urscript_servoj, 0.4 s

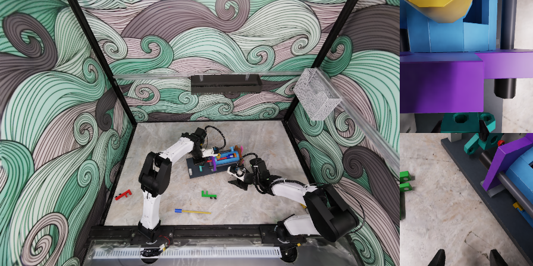R joints 24 82 27 7 -33 -36, 257 -93 65, 31 73 -61, 94 -33 8, 42. L joints -29 118 93 -55 11 49, 356 64 71, 4 -25 -97, -98 -19 1, 32. Camera -114 61 905, 64 1 -77, -1 -100 -2
servoj([0.4173, 1.4263, 0.4795, 0.1226, -0.5790, -0.6236]) # right
rq_move(143) # right
servoj([-0.5088, 2.0600, 1.6149, -0.9625, 0.1923, 0.8503]) # left
rq_move(168) # left

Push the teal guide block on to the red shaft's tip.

rq_move(140) # right
servoj([-0.5193, 2.0896, 1.6612, -0.9772, 0.1870, 0.8382]) # left
rq_move(255) # left
